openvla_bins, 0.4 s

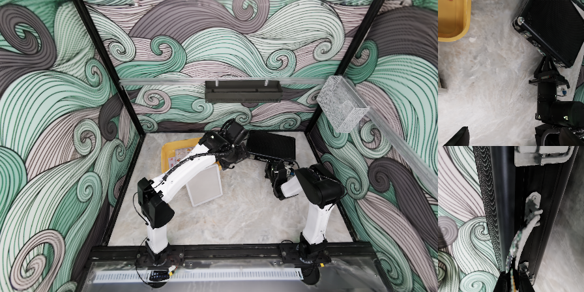R 284 88 1005, 4 -50 86, -8 86 50, 11. L 77 56 766, 34 24 91, 86 -48 -20, 79. Camera 891, 0 -65 -76

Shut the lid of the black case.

128 129 128 126 127 128 96 128 128 128 128 128 128 222
